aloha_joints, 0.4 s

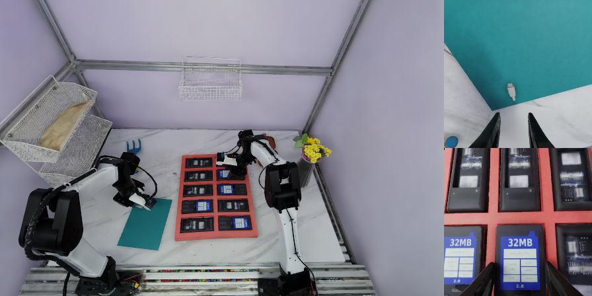R joints 14 138 117 -64 -33 -79, 450 -93 47, -7 54 -84, 100 8 -3, 55. L joints -3 94 62 -58 -1 109, 278 289 59, -1 1 -100, -93 37 1, 31. Camera -98 -54 862, 65 0 -76, 3 -100 3
[-0.054, 1.648, 1.075, -1.004, -0.020, 1.895, 0.33, 0.252, 2.410, 2.048, -1.109, -0.577, -1.372, 0.58]

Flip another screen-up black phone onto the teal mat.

[-0.054, 1.648, 1.075, -1.004, -0.021, 1.895, 0.34, 0.253, 2.389, 2.118, -1.176, -0.602, -1.372, 0.43]
